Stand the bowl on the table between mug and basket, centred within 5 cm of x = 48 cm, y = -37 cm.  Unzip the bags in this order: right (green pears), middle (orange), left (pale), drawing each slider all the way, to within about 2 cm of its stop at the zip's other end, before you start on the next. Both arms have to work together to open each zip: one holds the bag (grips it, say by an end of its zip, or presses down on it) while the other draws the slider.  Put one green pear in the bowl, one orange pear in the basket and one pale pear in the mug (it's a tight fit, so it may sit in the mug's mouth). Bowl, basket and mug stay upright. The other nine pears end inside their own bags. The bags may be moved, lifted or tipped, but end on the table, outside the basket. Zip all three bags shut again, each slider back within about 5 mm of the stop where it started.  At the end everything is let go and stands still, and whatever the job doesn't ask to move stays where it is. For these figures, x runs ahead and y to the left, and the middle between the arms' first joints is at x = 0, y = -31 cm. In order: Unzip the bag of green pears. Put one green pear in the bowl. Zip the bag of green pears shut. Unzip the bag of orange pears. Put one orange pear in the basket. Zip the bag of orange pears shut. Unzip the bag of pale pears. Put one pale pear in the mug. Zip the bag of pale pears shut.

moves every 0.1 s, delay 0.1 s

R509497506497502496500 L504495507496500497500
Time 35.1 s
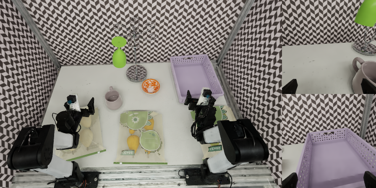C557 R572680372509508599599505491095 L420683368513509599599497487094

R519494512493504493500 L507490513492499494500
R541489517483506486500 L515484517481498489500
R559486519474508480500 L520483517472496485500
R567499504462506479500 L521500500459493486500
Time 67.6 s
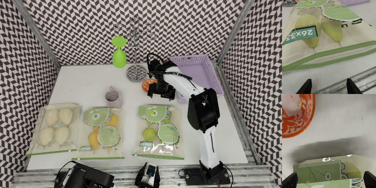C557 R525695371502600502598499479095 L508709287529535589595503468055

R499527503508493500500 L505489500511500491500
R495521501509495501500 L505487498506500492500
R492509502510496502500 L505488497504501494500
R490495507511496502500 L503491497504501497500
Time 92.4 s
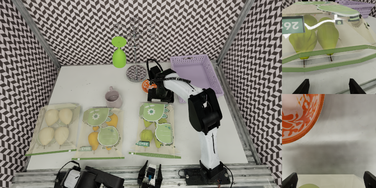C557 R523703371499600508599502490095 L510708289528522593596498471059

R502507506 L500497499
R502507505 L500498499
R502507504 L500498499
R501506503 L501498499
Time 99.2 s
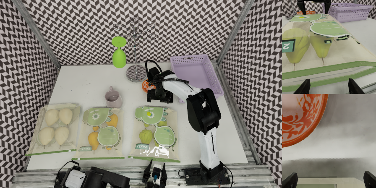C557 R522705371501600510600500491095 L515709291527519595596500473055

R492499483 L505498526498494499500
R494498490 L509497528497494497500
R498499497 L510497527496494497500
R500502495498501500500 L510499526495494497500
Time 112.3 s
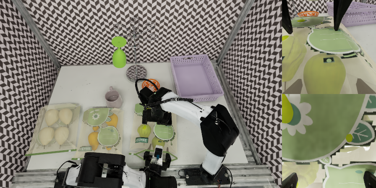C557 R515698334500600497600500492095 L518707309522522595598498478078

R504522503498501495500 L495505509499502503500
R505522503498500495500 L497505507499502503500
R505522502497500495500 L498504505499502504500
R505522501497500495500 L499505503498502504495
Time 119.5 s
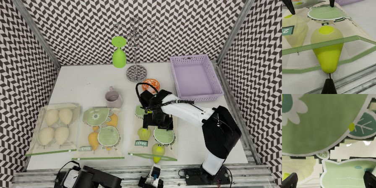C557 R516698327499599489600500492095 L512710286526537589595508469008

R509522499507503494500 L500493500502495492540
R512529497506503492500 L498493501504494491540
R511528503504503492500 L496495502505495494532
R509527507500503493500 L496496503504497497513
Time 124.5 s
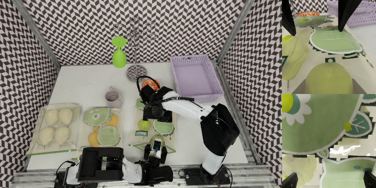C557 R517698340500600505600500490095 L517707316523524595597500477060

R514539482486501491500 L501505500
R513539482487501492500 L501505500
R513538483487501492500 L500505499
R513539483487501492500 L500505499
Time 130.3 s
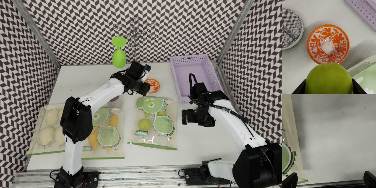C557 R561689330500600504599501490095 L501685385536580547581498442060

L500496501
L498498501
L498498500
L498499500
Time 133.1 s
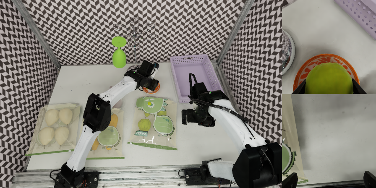C557 R561689330500600504599501490095 L513699401537578550581499442060

L502523504
L502519504499500501516
L501520502498500501516
L500521502498500502514
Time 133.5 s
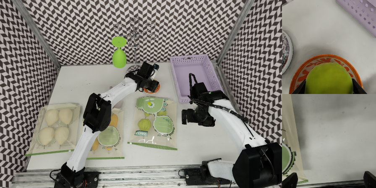C557 R561689330500600504599501490095 L513700402537578551581499442067

L500521502
L500520501
L500515501
L500506501
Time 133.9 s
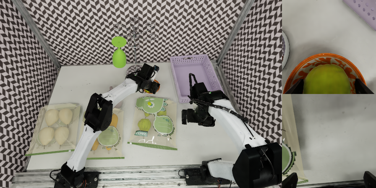C557 R561689330500600504599501490095 L513705402536579550581499442074

hold
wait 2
L498491497
L495482495
L492469491
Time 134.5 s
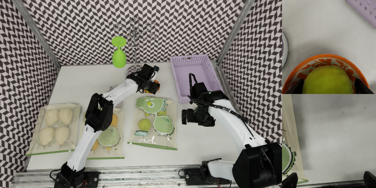C557 R561689330500600504599501490095 L513705402536579550581499442074

L490455487
L487440483
L485428480
L494428467504502500500
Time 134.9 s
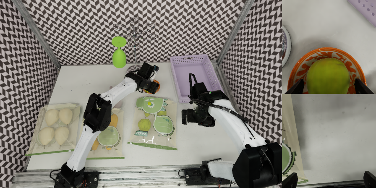C557 R561689330500600504599501490095 L511700399535581548581499442074

L502438453505504504500
L512458433506507509500
L524473417508510513500
L524482408510511515495
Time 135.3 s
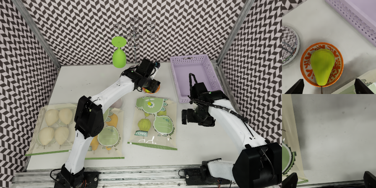C557 R561689330500600504599501490095 L513684387534579550579505439074

L518481411514511514495
L505478417517510513494
L496475423520509511500
L488476425522509510495
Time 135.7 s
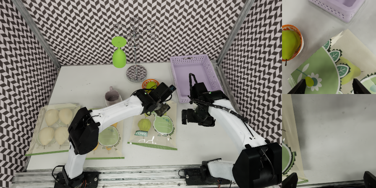C557 R561689330500600504599501490095 L521686355528582551564524427068

L483479426523509510500
R490500505 L475485427524510510495
R480500511499501501500 L469489430525511510500
R456502519 L458494435527512510495
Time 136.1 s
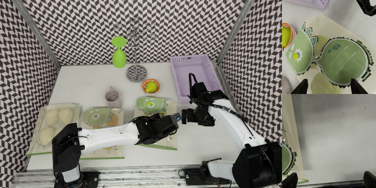C557 R560689331500600504599501490095 L518685327526575561546545424062

R436504523498503501500 L453496439529513509500
R421508520498505501500 L446499446532515510495
R417510515498508501500 L442502452534516510500
R421513504498510501500 L438505464536517510495
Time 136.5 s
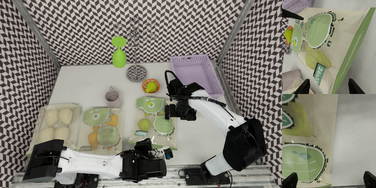C557 R538690337499600502600501494095 L504690303530563572521569431056

R424514496498510500500 L436507473538518510500
R447518493499509500500 L446504486533514505500
R467521494499508500500 L459500494528511500500
R491526494497508498500 L478492501518505495500
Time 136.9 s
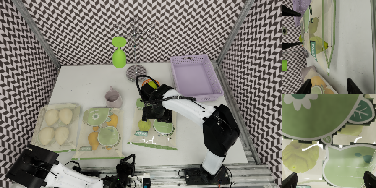C557 R514695336498600500600502492095 L485697292540544581494589455052

R504530493496506495500 L489488504511501494500
R511531484493504493500 L496486504506499493500
R515530477491502492500 L496488504504499495500
R518529467490501491500 L495490503504500496500
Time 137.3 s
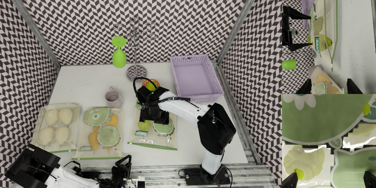C557 R512698336498600500599502487095 L482697292543536583494593463052

R519529458488499491500 L495491503503500496500
R521528449486499490500 L495494503503500497500
R522527441483499490500 L496498502
R523528439481500490500 L497500501
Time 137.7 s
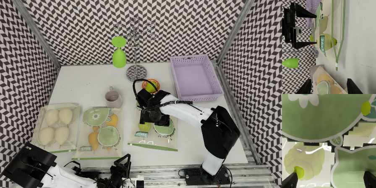C557 R513698334499600505599502490095 L481695292544532584498594465052

R523528441481501490500
R523534453482503489500
R523540464484504488500
R523540467484504488500
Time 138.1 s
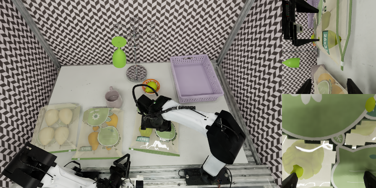C557 R514698328500600505600501492095 L481695293544531584497594467052

R522540467484503488500
R522540467484503488500
R522540467483503488500
R522540467483503488500
R522540467483503488500
R522539467484503489500
R522539467484503489500
R522539467483503488500
R522540467483503488500 L501507503500497502495
R522540467483503488500 L501513506500494503495
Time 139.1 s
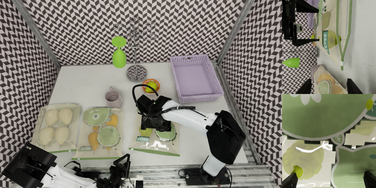C557 R514698328500600505600501491095 L481695293544531584497594467051

R522539467483503488500 L503526513501488505493
R522539467484503489500 L505535519501482505493
R522539467484503489500 L506532519501482503493
R522539467483503488500 L505525515500485500494
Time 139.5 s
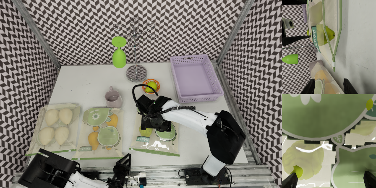C557 R514698328500600505600501491095 L481703296532532589492595469041

R522540467483503488500 L505512515500491497494
R522540467483503488500 L505506518500494497500
R522539467483503489500 L506503522500497498500
R522539467484503489500 L508502522
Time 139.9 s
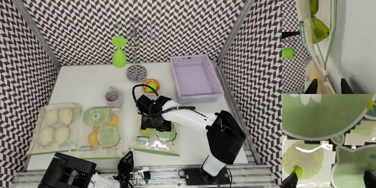C557 R514698328500600505600501491095 L482708301522532592496595468035

R522539467483503488500 L510499514
R522540467483503488500 L512497506
R522540467483503488500 L510497501499501498495
R522539467483503489500 L506498502499500499495
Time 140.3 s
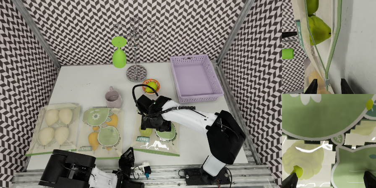C557 R514698328500600505600501491095 L483709305522531592495595469034

R522539467484503489500 L504499502499499499493
R522539467483503488500 L504499502499499498493
R522540467483503488500 L503500502499499498493
R522540467483503488500 L503500501499500498493
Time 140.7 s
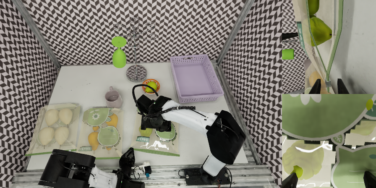C557 R514698328500600505600501491095 L483708306522531592495595469024

R522539467484503489500 L503500500499500499493
R522539467484503489500 L502500500499500500493
R522539467483503488500 L501500500499500500493
R522540467483503488500 L500500500500500500494
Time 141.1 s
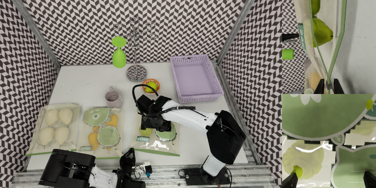C557 R514698328500600505600501491095 L484708306522531592497595469014

R522540467483503488500 L500500500500500500495
R522539467483503488500 L500500500500500500495
R522539467484503489500 L499500500500500500495
R522539467484503489500 L500500500500500500495
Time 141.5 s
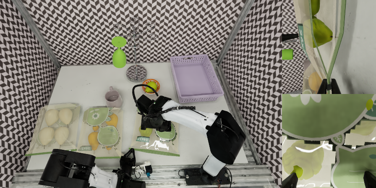C557 R514698328500600505600501491095 L484708306522532592497595468008

R522539467483503488500 L500500500500500500495
R522540467483503488500 L507500501500500500506
R522540467483503488500 L514500501
R522539467483503488500 L514500501
R522539467483503489500 L511500501
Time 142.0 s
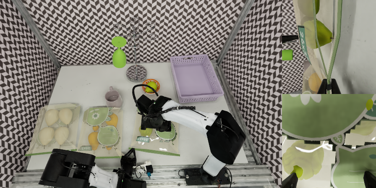C557 R514698328500600505600501491095 L485708306522533592496594467008

R522539467484503489500 L506500500
R522539467484503489500 L504500500
R522540467483503488500 L504500500
R522540467483503488500 L504501500
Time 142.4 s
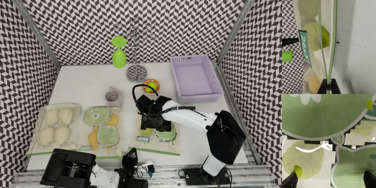C557 R514698328500600505600501491095 L487708306522533592496594467008

R522540467483503488500 L504501500
R522539467483503488500 L502501500
R522539467483503489500
R522539467484503489500
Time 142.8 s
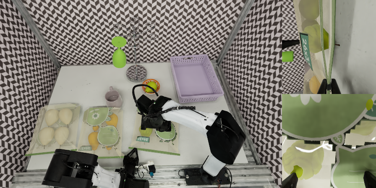C557 R514698328500600505600501491095 L488708306522532592496595468008

R522539467484503489500
R522540467483503488500 L508500500500500500490
R522540467483503488500 L517500499
R522540467483503488500 L533500497500501500493
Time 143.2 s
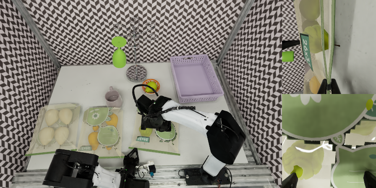C557 R514698328500600505600501491095 L489708306522531592496595469007

R522539467483503489500 L544500495499503499493
R522539467483503489500 L552500493499505499493
R522539467483503488500 L557500491498507498493
R522540467483503488500 L561500490497508498493
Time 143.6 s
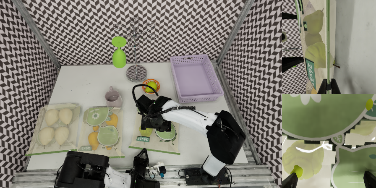C557 R514698328500600506600501491095 L502708305524529593497595471007

R522539467483502489500 L563499489496508498494
R522539467483502489500 L564499489496509498494
R522539466483502489500 L564500489496509498494
R522540466483502489500 L556500491497508498494
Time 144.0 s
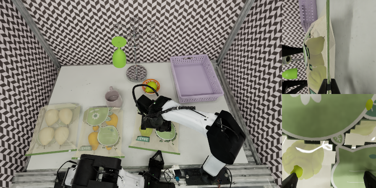C557 R514698328500600506600500490095 L520708303530529591496595470007

R522540466483502489500 L549500492497507498494
R522540466483502489500 L539501494497505499494
R522540467483502489500 L533501495497504499494
R522540466483502489500 L522501497497503499495
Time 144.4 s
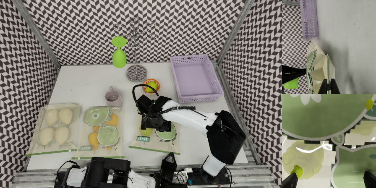C557 R514698328500600506600500491095 L534707301534529590496596471006

R521540467483502489500 L513501498496503500495
R521540467483503489500 L511501497496504499495
R521540467483503489500 L511501497496504499495
R521539467483503489500 L511501497496504499525
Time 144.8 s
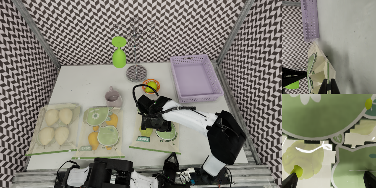C557 R514698328500600506600500491095 L535707301533528590496596472006

R520539467483503489500 L511501497495504499525
R521539467483503489500 L510501498496503499518
R521539467483503489500 L501503500
R520539467483503489500 L495505501
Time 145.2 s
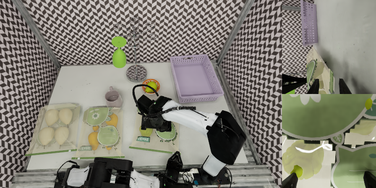C557 R514698328500600506600500491095 L539707300538531587498594467030

R521540467483503489500 L494504501
R520539467483503489500 L494504501501499503500
R520539467483503489500 L494504501501499503500
R521539467483503489500 L493502494
R520538467483503489500 L493500486
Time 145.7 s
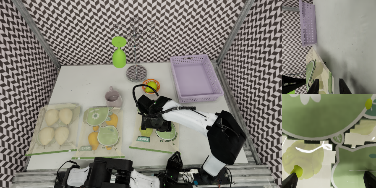C557 R514698328500600506600500491095 L539707300537532587496594467030

R520538467483503489500 L489493480
R520539467483503489500 L488484476
R520538467483503489500 L482469482501499497515
R520538467483503489500 L477453491501498495515
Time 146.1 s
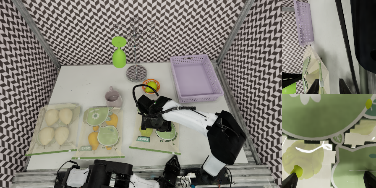C557 R514698328500600506600500491095 L536710295536534587490594467033

R520538467483503489500 L478446499501497493514
R520538467483503489500 L481448501501497493506
R520538467483503489500 L488466499502498495500
R520538467483503489500 L490482498502499498500
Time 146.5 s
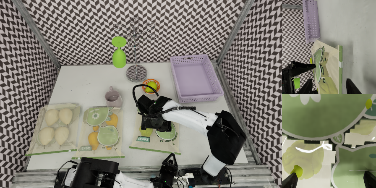C557 R514698328500600506600500491095 L531698294536534587494594466050

R520538467483503489500 L493489498
R520537467483503489500 L495488497502499497500
R520537467483503489500 L497487497502499496500
R520537467483503489500 L498486497501499496500
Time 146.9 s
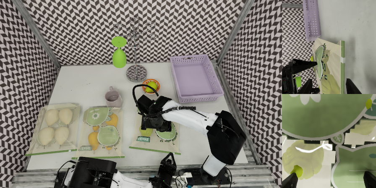C557 R514698328500600506600500491095 L529698295535534587493594467050

R520537467483503489500 L498487497501500496500
R520537467483503490500 L499488499501500497500
R520537467483503489500 L500492500
R520538467483503489500 L501496500
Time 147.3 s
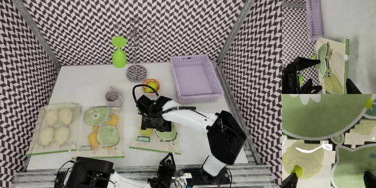C557 R514698328500600506600500491095 L528695294536532588495594468050

R520538467483503489500
R520537467483503489500
R520538467483503489500
R520538467483503489500
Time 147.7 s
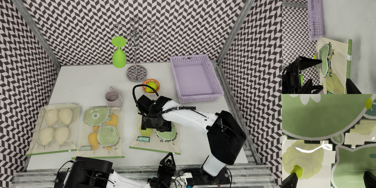C557 R514698328500600506600500491095 L528694294536531588496595468050

R520537467483503489500
R520537467484503489500
R520537467483503489500
R520538467483503489500
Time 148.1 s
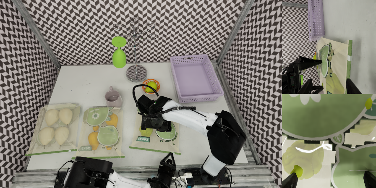C557 R514698328500600506600500491095 L529694294536531588496595468050

R520538467483503489500
R520537467483503489500
R520537467483503489500
R520538467483503489500
R515528473486503493500
R509519478489503496500
R503509483492502499500
R499500486494502501500
R498486488493502500500
R497472491493502499500
